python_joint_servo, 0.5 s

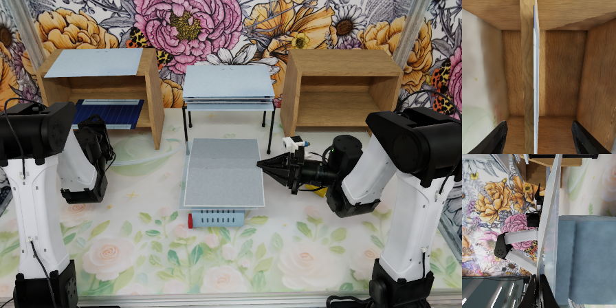R joints 11 107 26 81 -65 92, 298 -88 148, 22 98 0, -1 0 -100, 2. L joints 3 123 41 81 -8 -90, 495 356 111, 98 20 -2, 2 1 100, 71. Camera -246 11 664, 75 -3 -66, -3 -100 2
right.servo_j([0.188, 1.868, 0.451, 1.422, -1.142, 1.601])
right.gripper.move(0.002)
left.servo_j([0.055, 2.149, 0.713, 1.422, -0.141, -1.574])
left.gripper.move(0.071)

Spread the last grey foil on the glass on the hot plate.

right.servo_j([0.196, 1.946, 0.432, 1.523, -1.150, 1.586])
right.gripper.move(0.000)
left.gripper.move(0.070)
